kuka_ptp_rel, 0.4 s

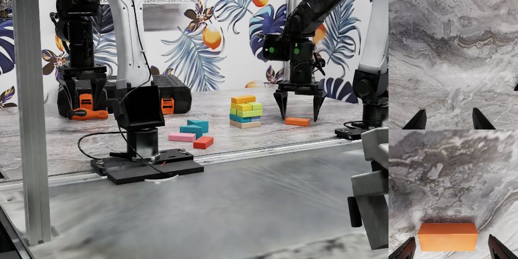R joints 26 82 41 -49 0 76, 183 -216 25, -2 0 -100, -77 -64 2, 81. L joints 3 102 74 -63 1 4, 317 324 82, -1 -1 -100, -1 -100 1, 52. Camera -1104 759 360, 87 -45 -23, -46 -89 0

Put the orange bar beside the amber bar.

R: PTP_REL {A1 -0.07, A2 -0.16, A3 -0.97, A4 1.19, A5 -0.10, A6 0.02}
R: GRIP(81.3)
L: GRIP(52.0)
